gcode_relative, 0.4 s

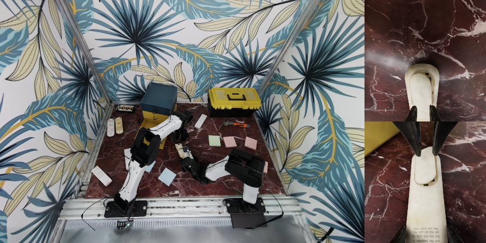R 269 1 14, 75 28 -60, 36 -93 2, 44. L 352 32 56, -3 -5 -100, 37 -93 3, 14. Camera -113 76 901, 60 -6 -80, -3 -100 5

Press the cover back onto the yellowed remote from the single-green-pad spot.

T1 G91 G1 X0.0 Y0.0 Z0.0 A0.0 B0.0 C0.0 S0.0
T2 G91 G1 X0.3 Y0.0 Z-14.0 A0.0 B0.0 C0.0 S13.3
